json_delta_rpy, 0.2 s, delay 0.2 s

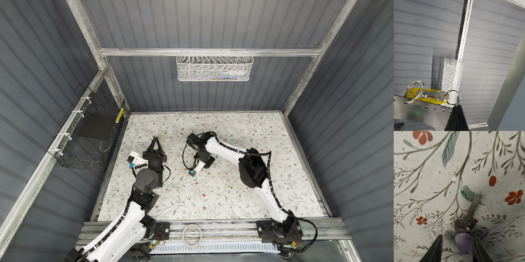R 320 30 22, -1 -3 -100, 63 78 -3, 35. L 295 246 320, 97 8 21, -22 16 96, 2. Camera -104 78 900, 61 -1 -79, -2 -100 0

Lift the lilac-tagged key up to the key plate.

{"right": {"position": {"x": -0.5, "y": 0.1, "z": 0.4}, "grip": 0.38}, "left": {"grip": 0.00}}
